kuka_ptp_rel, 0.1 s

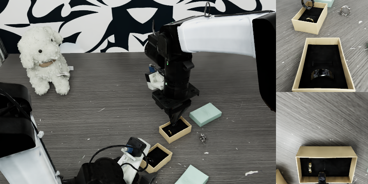R joints 33 119 95 -66 0 0, 336 -89 64, 1 0 -100, 56 -83 0, 7. L joints -67 110 20 64 -25 -11, 205 -11 17, 69 -58 -42, -65 -76 -1, 46. Camera -138 -25 570, 75 5 -66, 3 -100 -4

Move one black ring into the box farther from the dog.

R: PTP_REL {A1 -0.05, A2 0.13, A3 0.08, A4 -0.05, A5 -0.02, A6 -0.15}
R: GRIP(3.5)
L: GRIP(43.5)
